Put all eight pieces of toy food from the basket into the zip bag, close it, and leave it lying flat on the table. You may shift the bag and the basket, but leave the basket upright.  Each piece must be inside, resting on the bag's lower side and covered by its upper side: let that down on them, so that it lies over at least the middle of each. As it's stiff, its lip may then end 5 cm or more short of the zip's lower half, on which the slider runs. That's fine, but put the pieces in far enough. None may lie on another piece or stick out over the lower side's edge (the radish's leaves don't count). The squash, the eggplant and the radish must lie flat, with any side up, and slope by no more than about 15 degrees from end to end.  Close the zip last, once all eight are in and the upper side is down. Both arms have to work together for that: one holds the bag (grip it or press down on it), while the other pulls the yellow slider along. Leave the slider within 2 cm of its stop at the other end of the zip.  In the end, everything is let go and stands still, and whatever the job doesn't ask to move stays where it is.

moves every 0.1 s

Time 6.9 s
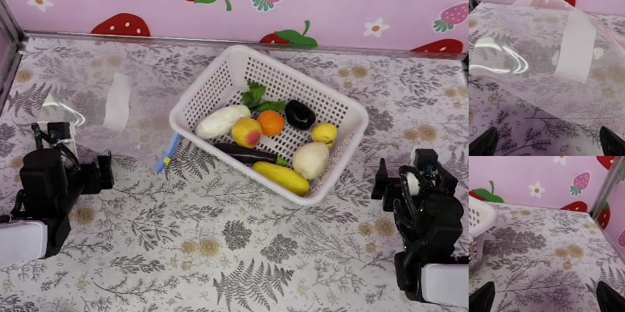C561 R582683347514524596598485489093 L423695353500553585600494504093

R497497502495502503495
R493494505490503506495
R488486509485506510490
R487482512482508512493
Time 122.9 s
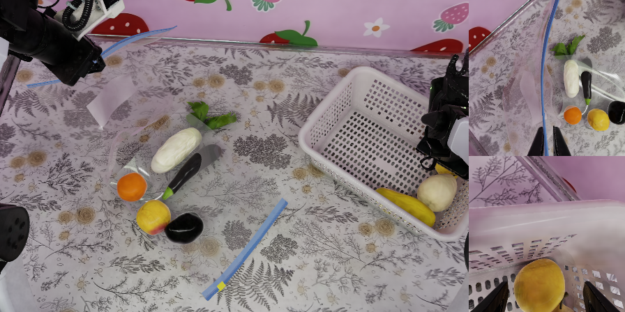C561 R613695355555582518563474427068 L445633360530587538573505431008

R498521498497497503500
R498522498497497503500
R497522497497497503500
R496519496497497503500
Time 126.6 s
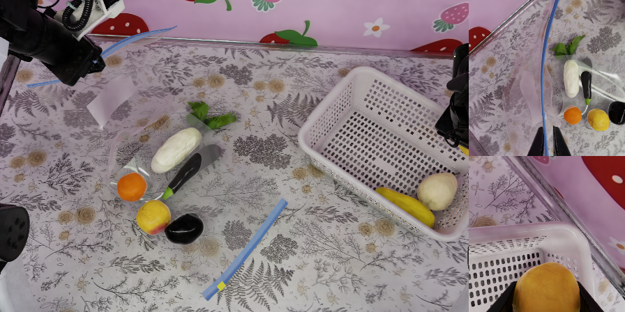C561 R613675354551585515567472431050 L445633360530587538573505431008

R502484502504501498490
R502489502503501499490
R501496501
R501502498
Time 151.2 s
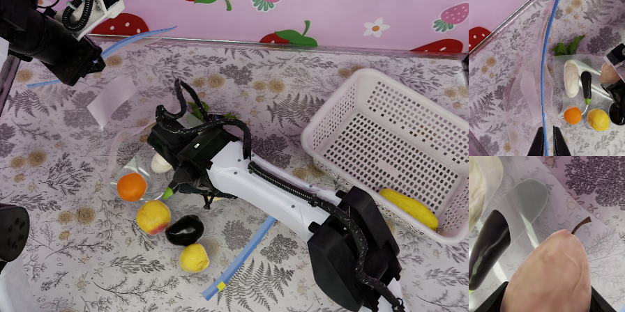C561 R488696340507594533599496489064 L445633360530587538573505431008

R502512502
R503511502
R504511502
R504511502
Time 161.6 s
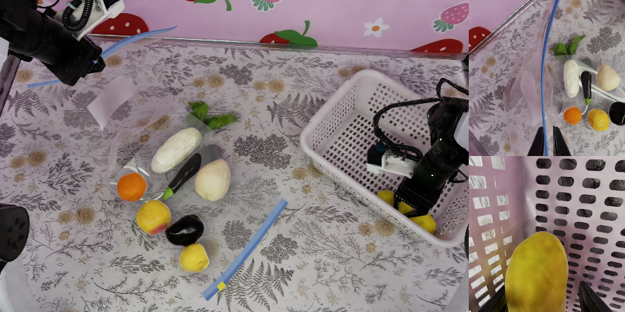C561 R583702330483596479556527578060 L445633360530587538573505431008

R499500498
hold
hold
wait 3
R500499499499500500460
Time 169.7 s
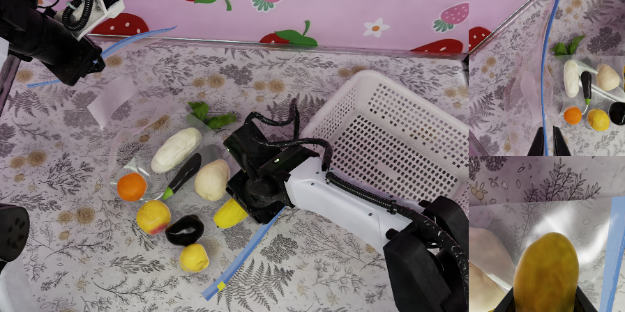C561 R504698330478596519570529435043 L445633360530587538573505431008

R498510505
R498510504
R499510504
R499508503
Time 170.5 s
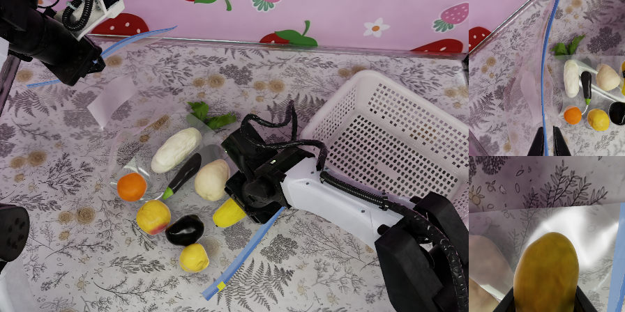C561 R503701331480596520570528434043 L445633360530587538573505431008

hold
hold
R500500500499499500514
R500500500499500500514
R500499500499500500513
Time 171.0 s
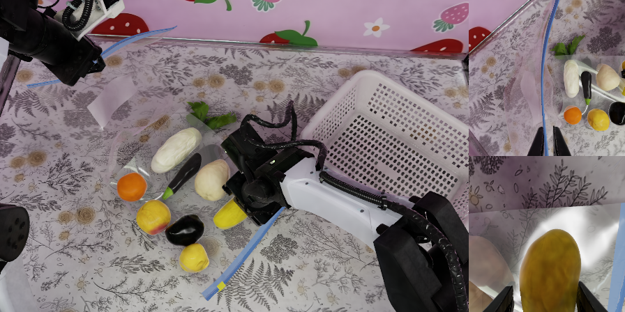C561 R503701331480596520570528434055 L445633360530587538573505431008

hold
R500498500
R500498500
R503482498
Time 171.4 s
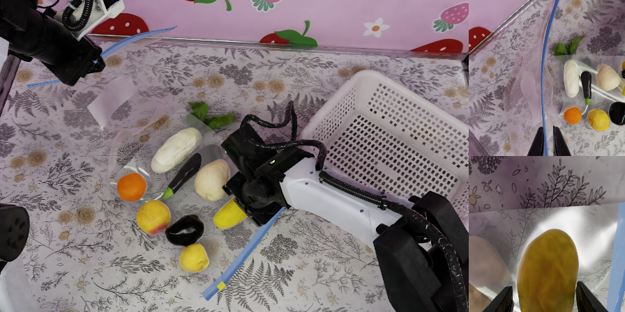C561 R503701331480596519570527434055 L445633360530587538573505431008

R506466495
R510447492502497500500
R513431490504494500500
R516439491508487499500
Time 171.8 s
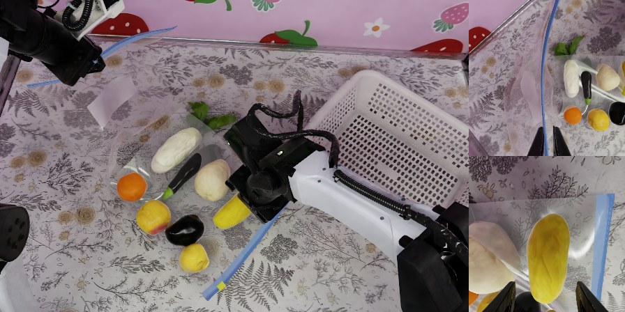C561 R505689329480596519571528436055 L445633360530587538573505431008

R520459492510481496500
R524482492511477493500
R526494493512475491500
R526496495513474491495
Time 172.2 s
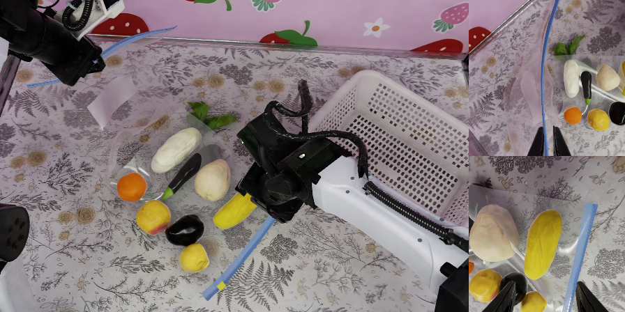C561 R510683325481596522584528454054 L445633360530587538573505431008

R522491499515473492495
R519487502517473494495
R518487503518472494500
R519489503518472494500
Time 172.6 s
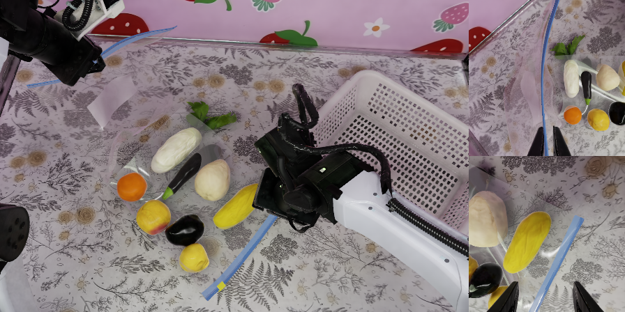C561 R516682323481594528595525480049 L445633360530587538573505431008

R518489504518472494500
R518489504517473494495
R517489503517472495495
R516489503518472495500
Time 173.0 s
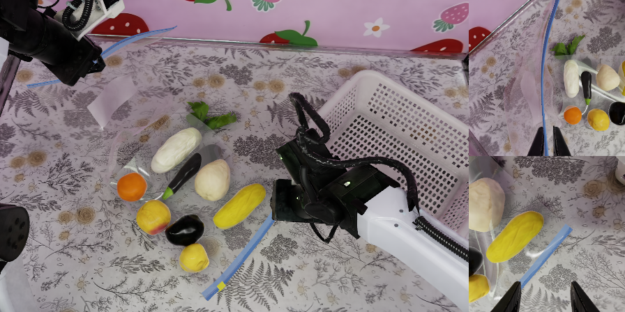C561 R522680323479592534598520507045 L445633360530587538573505431008

R516489502518472495500
R514489502517472495500
R513489502517471495500
R513489501517471495495
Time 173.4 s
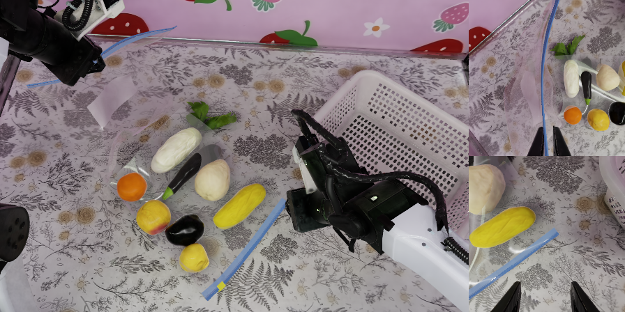C561 R529679322477589540594510533044 L445633360530587538573505431008

R512490499516471495495
R506491500513478498500
R504491500512479498500
R503493500511480499500
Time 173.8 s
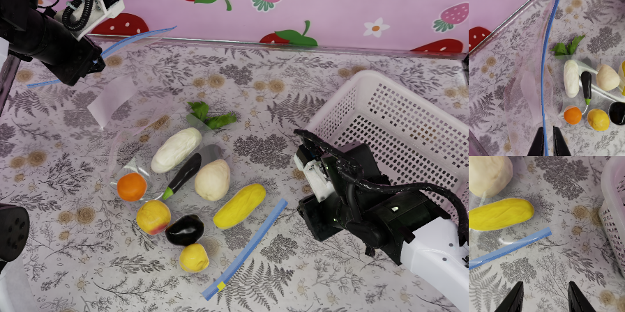C561 R532678321473587542585501552041 L445633360530587538573505431008

R505493500511481499500
R502493500509485500500
R501492500509485500500
R502493500509485500500
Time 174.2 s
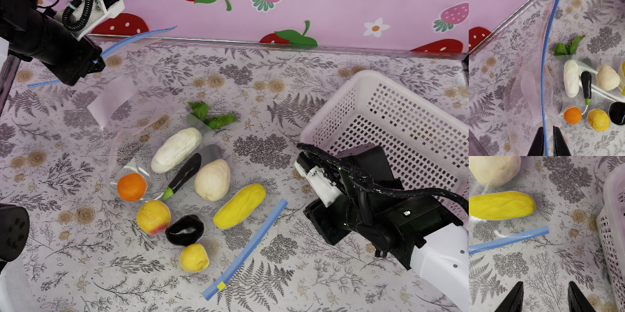C561 R535677321471585543578495563041 L445633360530587538573505431008

R504493499510484500500
R503494499509487501500
R499494500507490502500
R497494501506492502500
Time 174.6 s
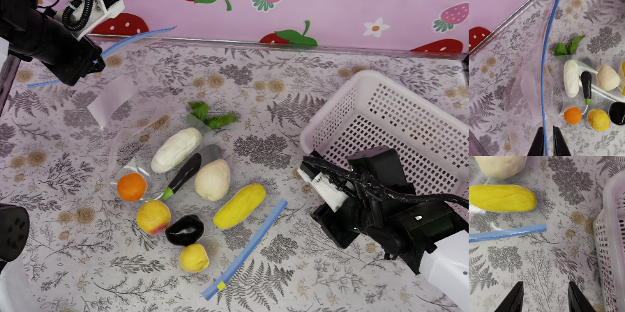C561 R537677320468584544571490570041 L445633360530587538573505431008

R496495501505495503500
R496495501504496503500
R497495501504497504500
R497495501504497504500
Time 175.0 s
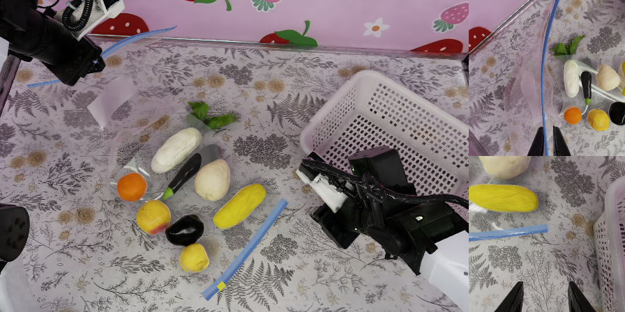C561 R536676320467583544569490572041 L445633360530587538573505431008

R497496501503498503500
R497497502502499502500
R498498502
hold
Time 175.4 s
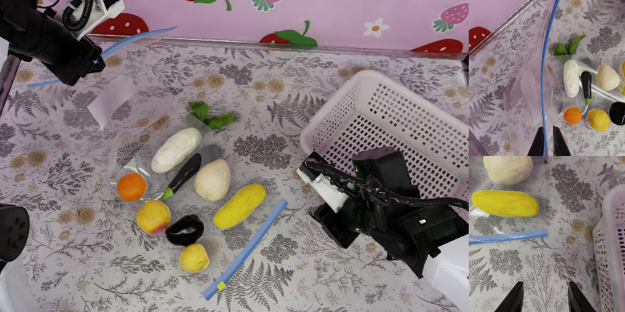C561 R536675320464581546568489572041 L445633360530587538573505431008

hold
hold
hold
L511501490503500504493
L521502481506500508493
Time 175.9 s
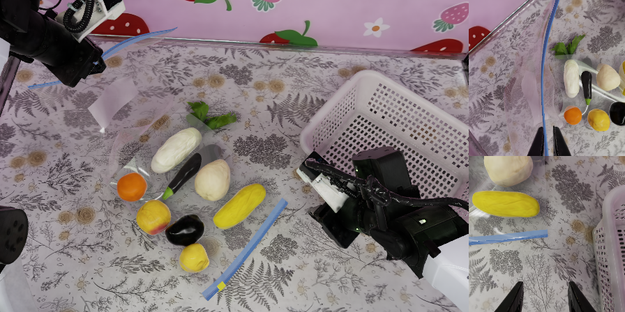C561 R536675320464581546568489572041 L446635359529588538572506431008

L528502473510499511493
L531495471513499512493
L527499476514497513493
L524504482514495513493
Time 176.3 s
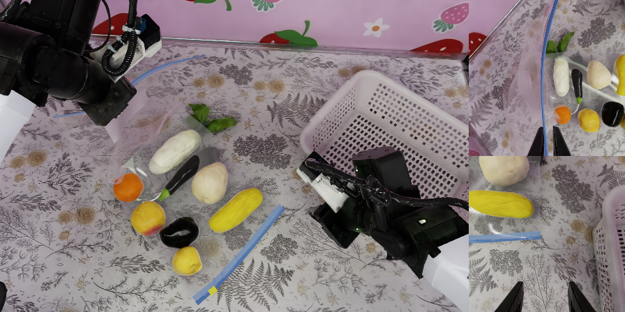C561 R536675320464581546568489572041 L457636346521586546568521430008

L523509484513495512493
L525512483512495511493
L525516483512495511493
L527520483511495511493
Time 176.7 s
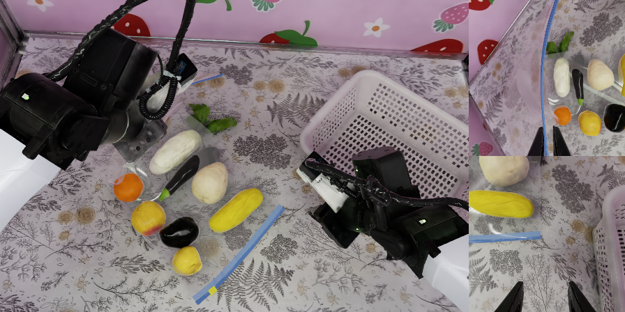C561 R536675320464581546568489572041 L466638337510581558564539434008

L526524484511495511493
L526528484511494511493
L523532484511493512493
L519532484511492513493
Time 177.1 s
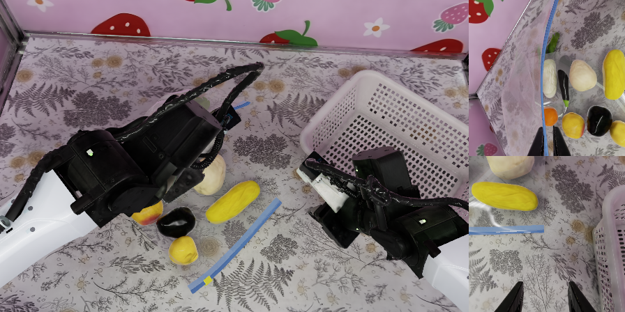C561 R536675320464581546568489572041 L478646329505575565558551437008

L514530486513492515493
L512529487515492516493
L511531488516492517493
L510531489517492517493
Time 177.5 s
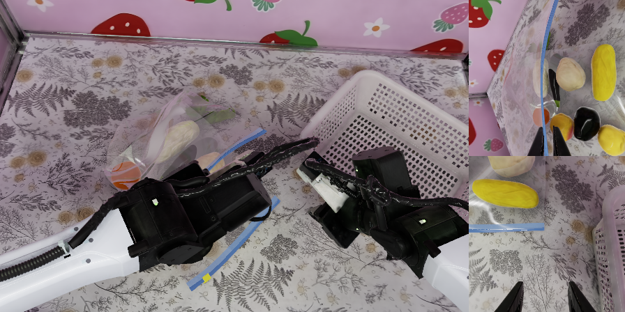C561 R536675320464581546568489572041 L486657321496568573551564443008

L508532491518492518493
L506533492519493518493
L504532493519494518493
L502530494519494517493
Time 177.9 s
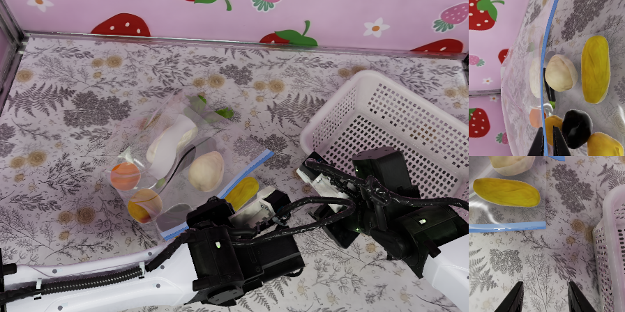C561 R536675320464581546568489572041 L491669317485556581542578454008

L500527495519495516493
L499525496518496515493
L497523496517497516493
L497522496517498516493
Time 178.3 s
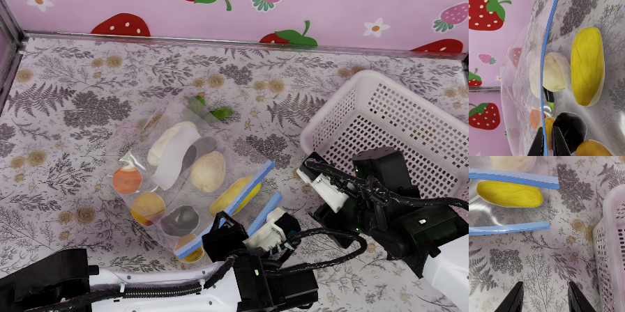C561 R536675320464581546568489572041 L494680315477543587535587466008

L495513498514499514493
L494503499511500511493
L493493501508500508514
L493491501507500507505
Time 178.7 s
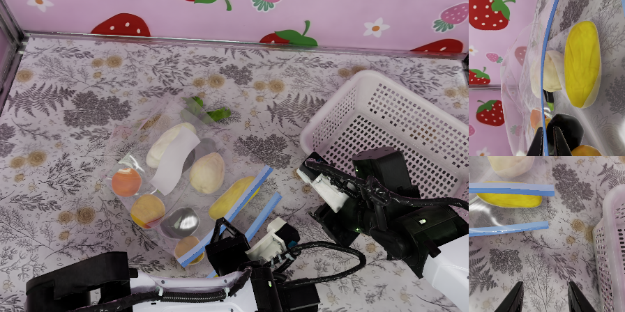C561 R536675320464581546568489572041 L493684314474537589531591471013

L495492501506500507500
L495493501506501507500
L496493501505501507500
L498494501505501506500
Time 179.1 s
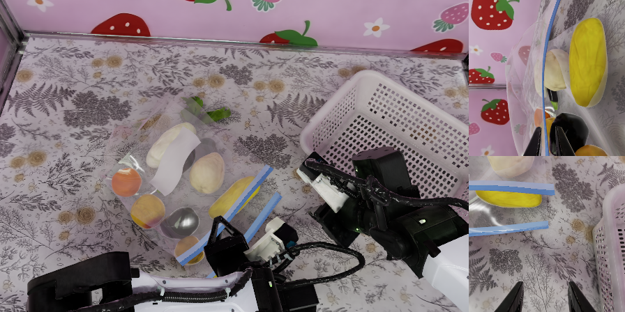C561 R536675320464581546568489572041 L492683315473534590528592474012

L498495500504501504500
L500497500502501502510
L501497500501500500510
L500499500500500500506
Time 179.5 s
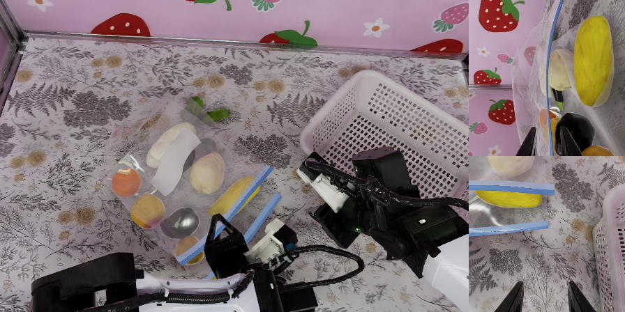C561 R536675320464581546568489572041 L492682315472530591525594476021

hold
hold
hold
L508496489
L516491477
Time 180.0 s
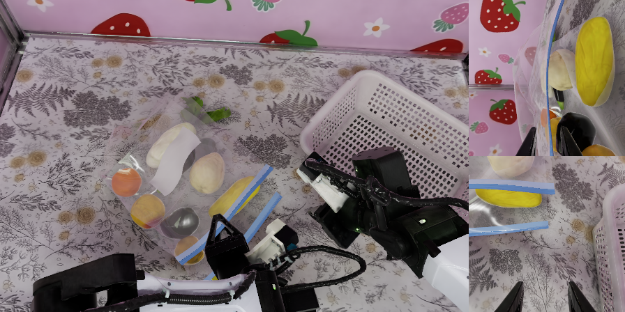C561 R536675320464581546568489572041 L494681313473530592525594477021

L520489471
L514491470
L490494476495498497500
L472496482492498493500
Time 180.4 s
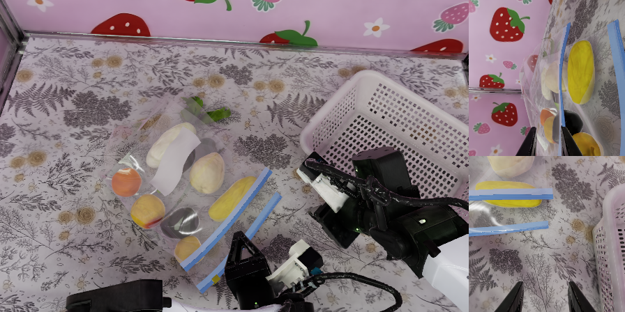C561 R536675320464581546568489572041 L500678305477529593526594478021

L458495482489500486494
L457489481488501478494
L462490480487504474493
L466495480486505474500
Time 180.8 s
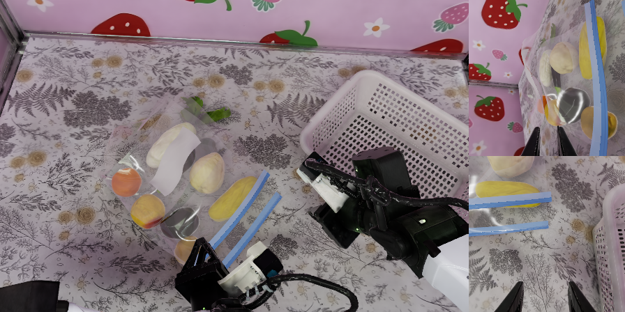C561 R536675320464581546568489572041 L484672300485539591542585470014

R490503489 L466505485485506475495
R481507479 L467511488485507475500
R473510470 L468517496485508475500
R472512466 L471521502486509475500
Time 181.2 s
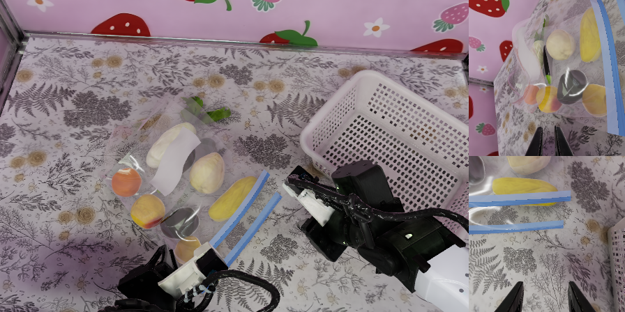C561 R529678314464583543565489575041 L469672298501551586560569459010

R474510470501504502500 L474523508487509476500
R474510472502505502500 L480523508488511476500
R474509473502506503500 L485521509489514476500
R473509473502506503500 L488520509490516476500
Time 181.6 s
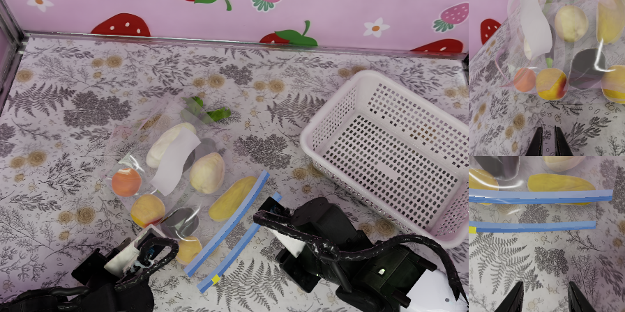C561 R519681302463583542563489577041 L454679303512558580575548454010

R473510475502507503500 L492520511492518477495
R473512476502507503500 L498519513493521477495
R473515477501508502500 L504519516495525478494
R473516478501507502500 L511514519498527476500
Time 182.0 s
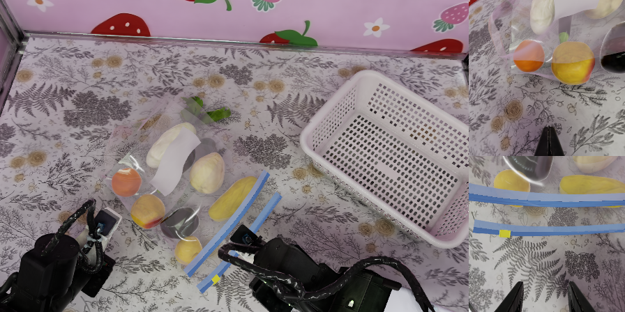C561 R509685293464583542563489577041 L440690308519567572584527453000

R481510487501507503500 L524500514504528480500
R482507490502507504500 L527495517508527482500
R482504492502506504500 L524489520513524483500
R479505490502505504500 L512492523512518484500
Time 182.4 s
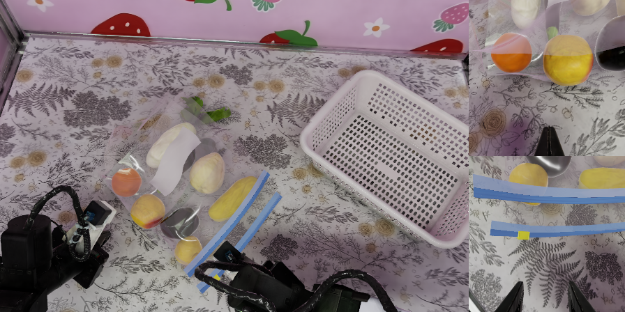C561 R504690288466584543565489575041 L440697311537569563581509442000

R482503492502504504500 L510490520512515487500
R484497496503504505500 L512484519515515489500
R485494499503504505500 L511482518516514491500
R486494499503503504500 L508482518515512492500
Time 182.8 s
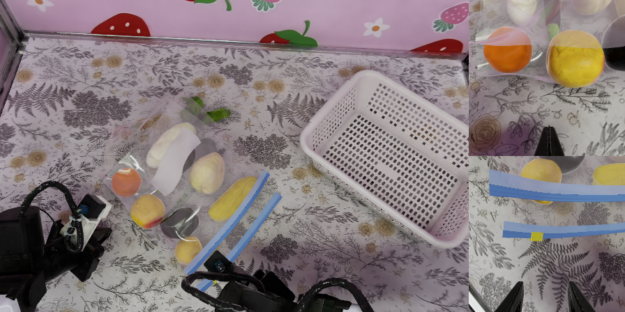C561 R501692286466583544566489574041 L440700314546566559579501438000

R488495499502502504500 L507483516514511492500
R489496498502502504500 L507483516514510493500
R490496498502502504500 L506482516514509493500
R489497498502502503500 L505480517514509494500
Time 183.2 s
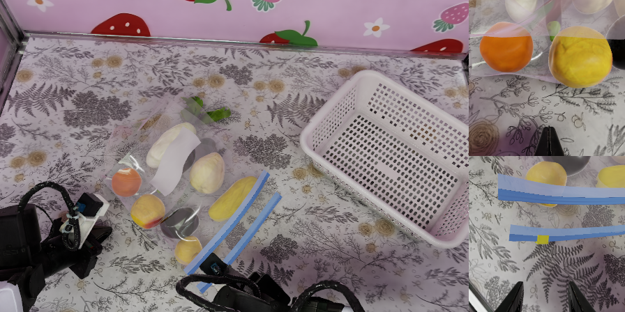C561 R499692285466583544567489573041 L439702315550565557577497437000

R490496499502501503500 L505480516514508494500
R491495500502501503500 L506478515514508495500
R493494501502501503500 L507477514514508496500
R494494500502501503500 L506477512514507497500
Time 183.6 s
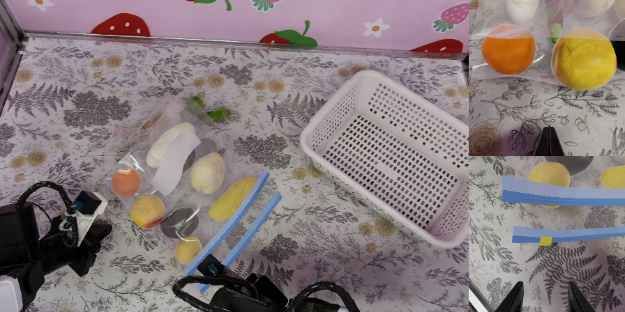C561 R498692284466583544567489573041 L439703316552564557577496436000

R494495500502501503500 L506478512513507497500
R494495500502501503500 L506479510512507497500
R495496501502501503500 L506479510512507497500
R496496502 L506481509511506497500
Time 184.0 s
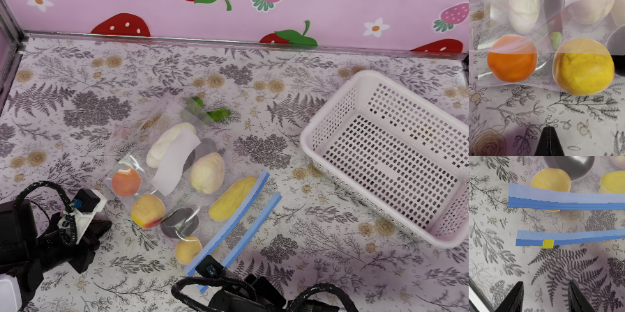C561 R497691284464582545568489573041 L439700318553561559575498434000

R498498501 L506485506509505497500
L505490503506504498500
L503495501503502498500
L502499500
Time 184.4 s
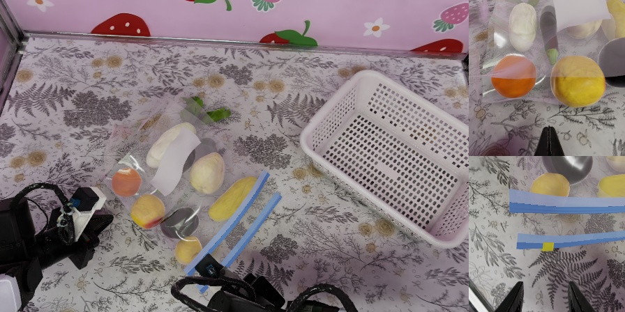C561 R497691285464581546568489572041 L441697319557555561573501431000

hold
L500502499
L500503498
L500503498
L500503498
L500503498
L500503498
L500503498
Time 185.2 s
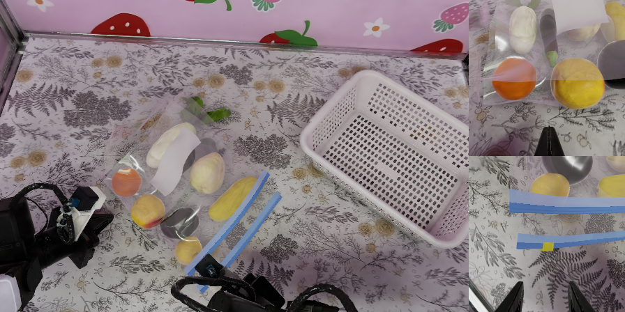C561 R497691285464581546568489572041 L441696320557554561572501431000

L500503498
L506506507
L512509515
L510508517
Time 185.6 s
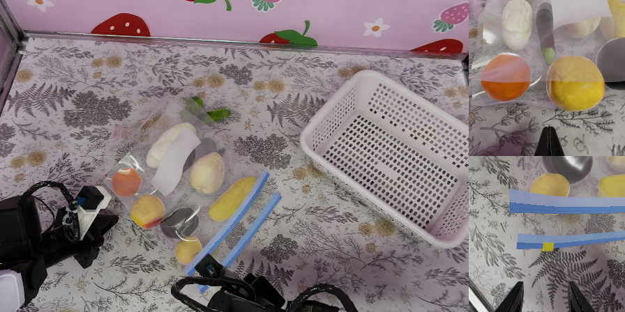C561 R497691285464581546568489572041 L444700320559557557572496430000

L507502522502497502500
L504494527506496503500
L504493525506497502500
L500498519505497502500
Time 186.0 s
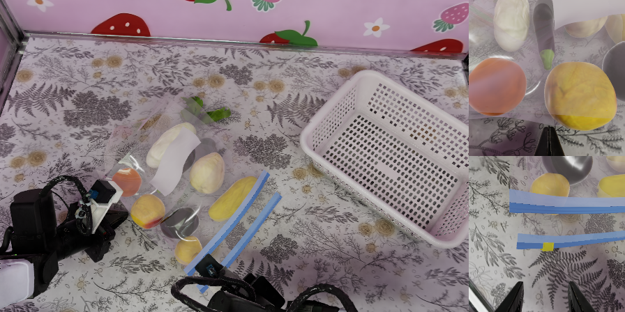C561 R497691285464581546568489572041 L446702323558558557572496431000

L497502514505497502500
L497502511505498502500
L499502509505499502500
L499503507504499502500
